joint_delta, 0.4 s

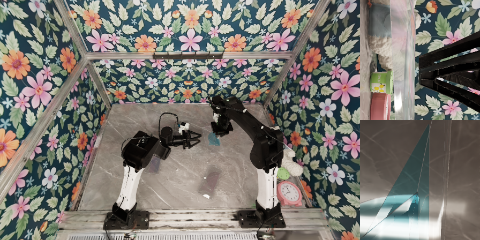R joints 23 122 113 -82 0 16, 379 -152 140, 0 -1 -100, 11 -99 1, 21. L joints -28 127 57 72 57 -91, 367 -41 132, 10 -100 0, 1 0 100, 51. Camera -117 62 902, 62 0 -78, -1 -100 -1

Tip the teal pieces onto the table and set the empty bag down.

R500500500500499500495 L472529537475463502499
